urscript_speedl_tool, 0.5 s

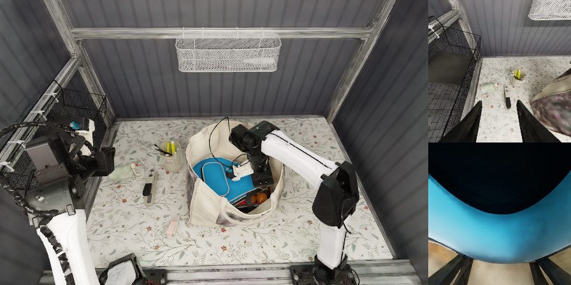R 170 716 439, 24 97 7, -11 -5 99, 81. L -313 503 391, -2 51 86, 100 0 2, 54. Camera 865, 0 77 64, 100 0 0

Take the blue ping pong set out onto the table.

speedl(in_tool([-0.008, 0.010, -0.042, -0.09, -0.13, -0.09]), a=5) # right
rq_move(146) # right
speedl(in_tool([0.000, 0.000, 0.000, 0.00, 0.00, 0.00]), a=5) # left
rq_move(110) # left
